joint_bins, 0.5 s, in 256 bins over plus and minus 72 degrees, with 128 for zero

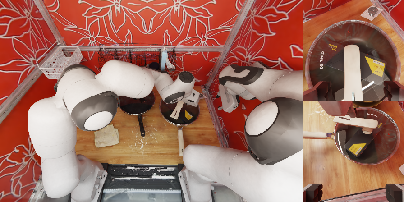R joints -8 -23 -21 -151 9 125 -68, 349 -457 278, 5 28 -96, 98 -18 0, 78. L joints -57 24 2 -109 13 147 9, 396 -248 224, 26 -14 -96, -48 -88 0, 67. Camera -121 -51 876, 62 0 -78, 1 -100 0

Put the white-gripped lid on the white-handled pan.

128 128 128 128 128 128 128 255 128 128 128 128 128 128 128 217
